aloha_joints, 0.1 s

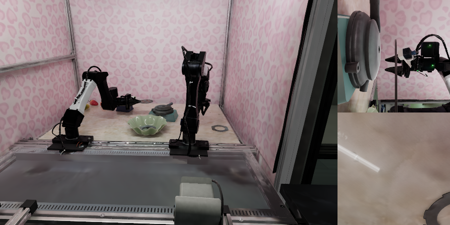R joints -14 90 64 -64 1 -51, 259 -370 93, -1 -1 -100, 60 -80 0, 40. L joints -14 136 65 77 74 -96, 417 37 112, 4 -100 2, 2 2 100, 2. Camera -998 -292 536, 94 8 -33, 9 -100 0
[-0.239, 2.372, 1.137, 1.341, 1.299, -1.683, 0.02, -0.239, 1.576, 1.113, -1.111, 0.010, -0.892, 0.44]

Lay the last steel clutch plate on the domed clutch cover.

[-0.239, 2.372, 1.137, 1.341, 1.299, -1.683, 0.00, -0.364, 1.663, 1.210, -1.120, -0.005, -1.239, 0.45]
